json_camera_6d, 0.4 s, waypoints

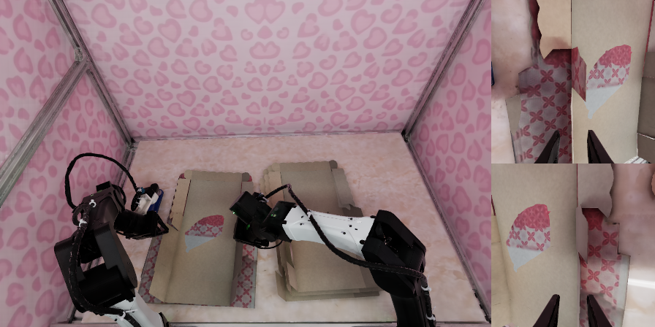R -8 218 882, -36 35 86, 92 31 25, 24. L -259 207 900, 50 38 78, 86 -27 -43, 25. Camera 897, -5 -63 -78
{"right": {"position": [-0.008, 0.218, 0.882], "rotation": [0.177, -0.883, 0.435, 0.917, 0.308, 0.253], "gripper": 0.024}, "left": {"position": [-0.259, 0.207, 0.900], "rotation": [-0.047, -0.887, 0.459, 0.862, -0.268, -0.430], "gripper": 0.025}}

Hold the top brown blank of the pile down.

{"right": {"position": [-0.002, 0.180, 0.830], "rotation": [0.178, -0.884, 0.433, 0.915, 0.311, 0.258], "gripper": 0.032}, "left": {"position": [-0.270, 0.173, 0.853], "rotation": [-0.041, -0.884, 0.467, 0.862, -0.268, -0.430], "gripper": 0.032}}
